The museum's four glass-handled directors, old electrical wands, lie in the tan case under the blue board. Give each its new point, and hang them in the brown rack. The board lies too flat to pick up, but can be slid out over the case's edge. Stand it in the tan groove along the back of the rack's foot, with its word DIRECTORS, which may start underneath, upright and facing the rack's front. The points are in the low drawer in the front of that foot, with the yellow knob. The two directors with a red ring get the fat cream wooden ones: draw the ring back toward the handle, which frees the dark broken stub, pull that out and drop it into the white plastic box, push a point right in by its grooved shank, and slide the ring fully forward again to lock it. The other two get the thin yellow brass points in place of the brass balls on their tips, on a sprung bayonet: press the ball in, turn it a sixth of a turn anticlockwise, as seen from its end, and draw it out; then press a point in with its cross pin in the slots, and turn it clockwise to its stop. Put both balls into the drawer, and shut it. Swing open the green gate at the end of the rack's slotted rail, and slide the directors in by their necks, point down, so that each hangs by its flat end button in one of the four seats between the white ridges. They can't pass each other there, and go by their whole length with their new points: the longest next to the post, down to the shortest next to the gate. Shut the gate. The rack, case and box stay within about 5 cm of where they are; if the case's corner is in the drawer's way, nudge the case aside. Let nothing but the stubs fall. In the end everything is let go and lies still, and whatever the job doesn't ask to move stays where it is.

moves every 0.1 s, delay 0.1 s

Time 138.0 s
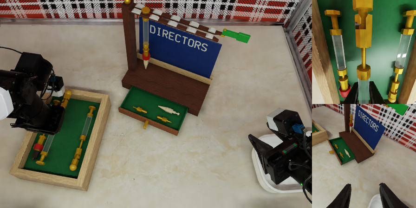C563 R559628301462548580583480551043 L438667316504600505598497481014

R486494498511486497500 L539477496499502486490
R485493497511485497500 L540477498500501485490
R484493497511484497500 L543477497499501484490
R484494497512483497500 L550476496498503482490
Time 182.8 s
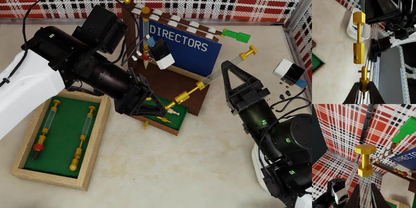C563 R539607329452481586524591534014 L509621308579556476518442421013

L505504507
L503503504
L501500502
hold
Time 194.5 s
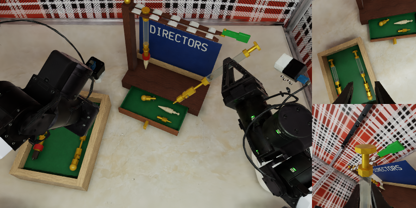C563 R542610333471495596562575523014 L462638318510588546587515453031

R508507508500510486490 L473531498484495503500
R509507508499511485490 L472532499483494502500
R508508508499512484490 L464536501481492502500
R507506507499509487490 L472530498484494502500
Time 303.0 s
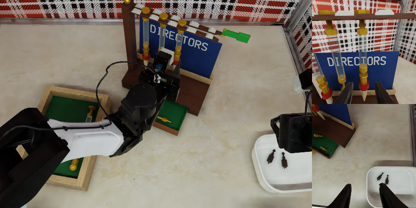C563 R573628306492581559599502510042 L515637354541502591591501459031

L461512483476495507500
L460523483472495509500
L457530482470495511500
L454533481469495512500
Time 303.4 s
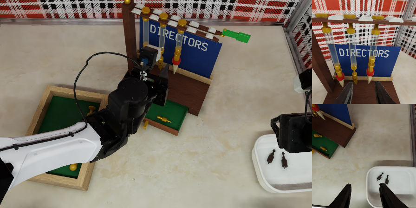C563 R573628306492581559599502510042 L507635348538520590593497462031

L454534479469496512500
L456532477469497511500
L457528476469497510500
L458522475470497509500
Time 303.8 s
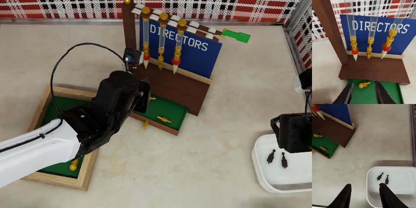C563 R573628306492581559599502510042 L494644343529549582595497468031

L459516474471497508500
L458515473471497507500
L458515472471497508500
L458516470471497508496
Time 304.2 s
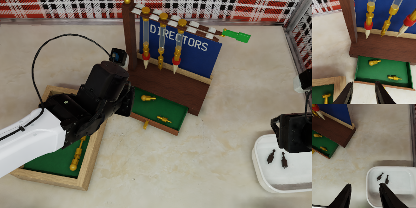C563 R573628306492581559599502510042 L483651339521571567596497472031

L458515469471497508500
L458515468470497508500
L458516468470497508500
L459519467469498509500
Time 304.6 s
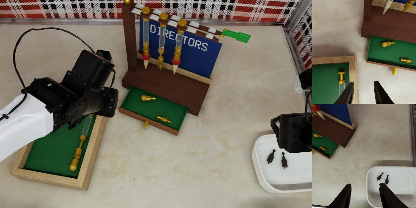C563 R573628306492581559599502510042 L470655333513588545598497479028

L460521465469498509500
L471515470476500507500
L475512472479500506500
L478509475481500505500
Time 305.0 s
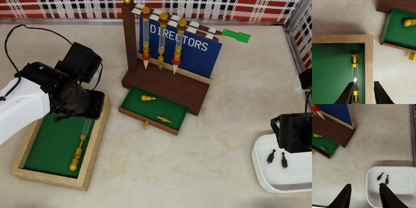C563 R573628306492581559599502510042 L461661327505597524598499482028

L477509479483500505500
L481506482486500504500
L487506484490500502500
L491505487492500501500
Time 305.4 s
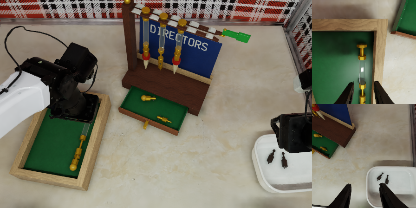C563 R573628306492581559599502510042 L457664325502599513598501482028

L492506489493500501500
L492509489493500501500
L492510489494500502500
L492511488494500502500
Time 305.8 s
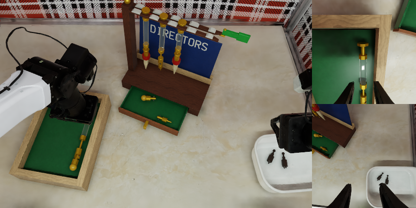C563 R573628306492581559599502510042 L456665324502599512598501482028

L491512488494500502500
L492509489494500501500
L493506489494499501500
L493503490495499501500
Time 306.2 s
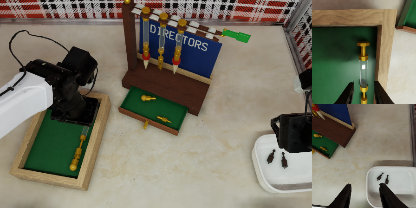C563 R573628306492581559599502510042 L456668324501599510598501482028

L493503489495499501500
L493503489495499501500
L493503489495499501500
L494502490495500501500
L495501491496500501500
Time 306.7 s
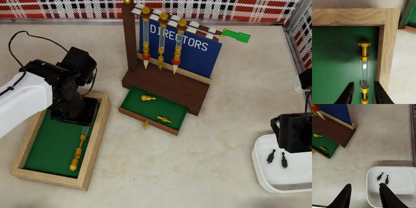C563 R573628306492581559599502510042 L455668323501600509598501483028

L497500493
L498500496
L499499498
hold
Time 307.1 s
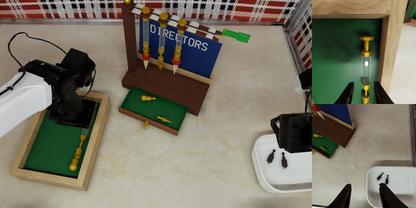C563 R573628306492581559599502510042 L454669322500600506598501483028

hold
hold
hold
L501506501501500500495
L501512502501500499495
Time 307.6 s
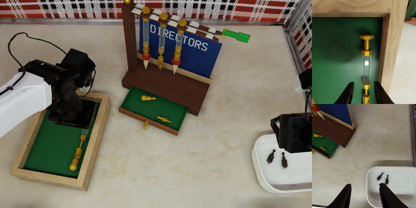C563 R573628306492581559599502510042 L454669321500600506598501482026

L502514502
L503514505
L503513507
L503513506
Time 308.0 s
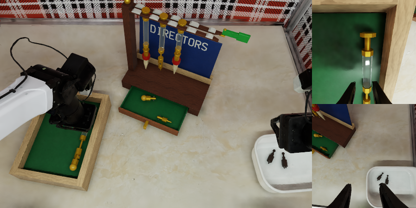C563 R573628306492581559599502510042 L454673321500600506598501482024

L502513505
L503512506
L503512506
L502512505
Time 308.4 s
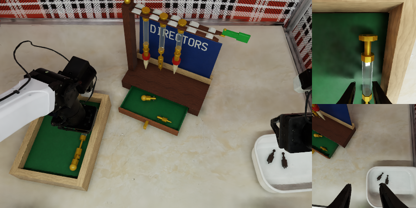C563 R573628306492581559599502510042 L454675321500600506598501482024

L502509504
L502506504
L502504505
L502504504
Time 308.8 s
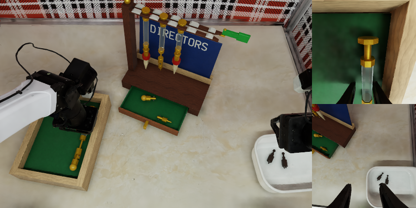C563 R573628306492581559599502510042 L454677321501600506598500482024

L502504503
L501504503
L501503503
L501502502
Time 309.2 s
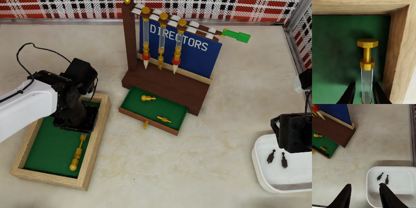C563 R573628306492581559599502510042 L454678322501600506598500482024

hold
hold
hold
hold
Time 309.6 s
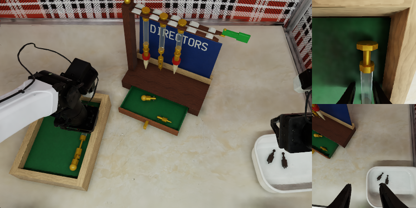C563 R573628306492581559599502510042 L455678322501600507598500482024

R484499498500496507500 L500500500500500500477
R469498495499492513500 L500500499500500501477
R471498495499493512500 L499500500500499501487
R465498493498491516500 L499500500500499501488
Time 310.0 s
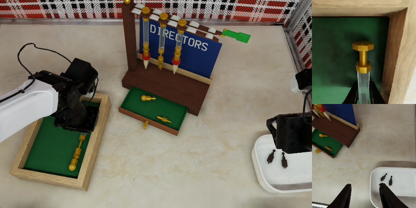C563 R568627305483580558598509516042 L455678322502600506598500482014

R460497492497490519500 L499500500500500501488
R467498493498492516500
R462498492497491517500 L499489500
R459498493497490519500 L499477500
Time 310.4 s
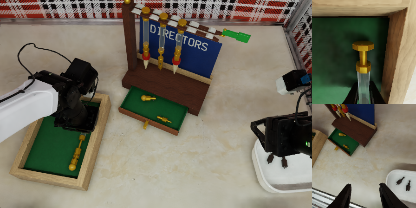C563 R559626303468577555594523524042 L455678322502600506598500482014

R466500495498492516500 L499478500
R465500495498491517500 L502465502502500498490
R461498494498490519500 L503456501504500495490
R465498495498491516500 L503458501504500495490
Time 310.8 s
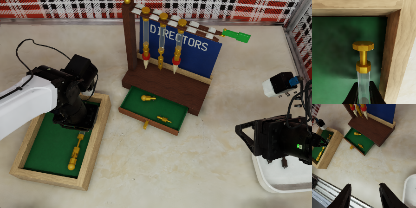C563 R548626301451572549587537533042 L455673322500600504598500482014

R462496495498491518495 L508456500506499488490
R458495495498490520495 L512458499507499481490
R466496496498492516500 L511467498506499483490
R464494496498491518500 L515466498507500480490
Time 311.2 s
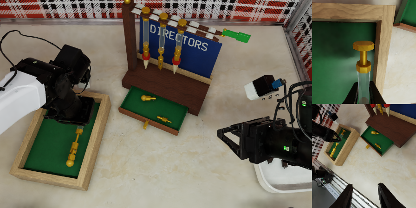C563 R539626299437566542578549539038 L456665322509599509598493484014

R460492496499490520500 L519467497508501477490
R466495496499491516500 L516474497506501480490
R463493495499490518500 L518469499508501478490
R459489496499490520500 L521465502510501475490
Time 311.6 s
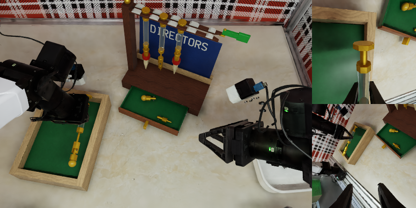C563 R528625297424555533565562545038 L458658321526596513596476486014

R466493497499492517500 L519470502509501479490
R464492496499491518500 L520466502511501476490
R460489497500490520500 L522463502511501474490
R467491496500491517500 L519468502510501478490
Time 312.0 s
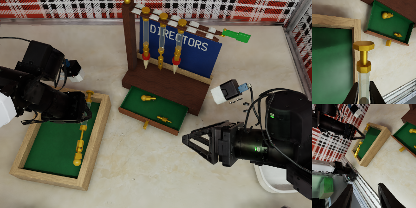C563 R519625295414545526552571548038 L461654320540590517592463485014

R464490497500491517495 L521462503511501475490
R462488498500491519495 L524459504512501472490
R456491497501491516500 L524455502513500469490
R457493500501494513500 L526450503514500467490
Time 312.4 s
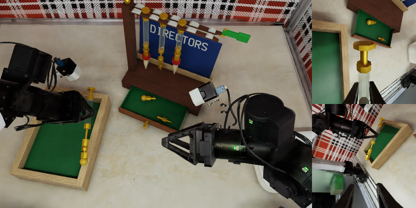C563 R507626293407533516537579549033 L465649320555580523583447484014

R470491503502497510500 L527446503515501466490
R485490504503501507500 L527444504516502465490
R495492505503502505500 L526443504516502465490
R498495502502501503500 L525440503517502465490
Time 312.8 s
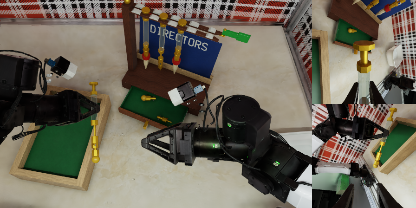C563 R498625294404526512528582550033 L471641320574559532566426483014

R498498501 L525437502518502465490
L524434501519502465490
L519442501518503473490
R499503499 L518441499518504475490
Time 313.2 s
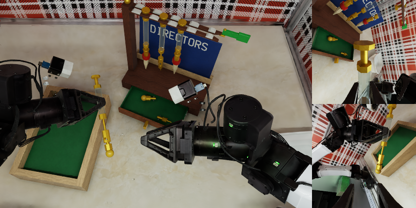C563 R498623294404524512527581551033 L475634321585535540545413481014

R500503499 L517442497518504477490
R500502500 L516445494518504477490
L512450493517505482490
L510451493517504484490
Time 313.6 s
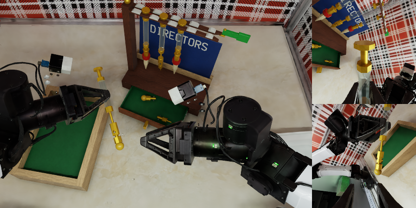C563 R498624294404524512527582551033 L478628322588519543531408477014

L510453493517504485490
L510458491515504486490
L509462492514503487490
L507463493514502487490
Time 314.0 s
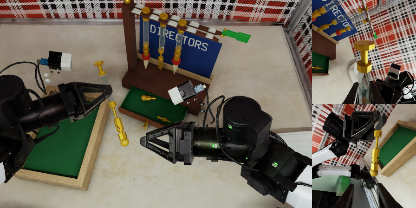C563 R498624294404524512527582551033 L481622322590508543522407471014

L507464494514502487490
L505466494513501489490
L503468495512501491490
L502471494512501493490
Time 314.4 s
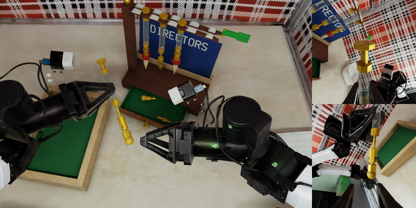C563 R498624294404524512527582551033 L482619322591500542515406469014

L501474494511501495490
L501477494510501496490
L501478494510501496490
L501480495509501497490
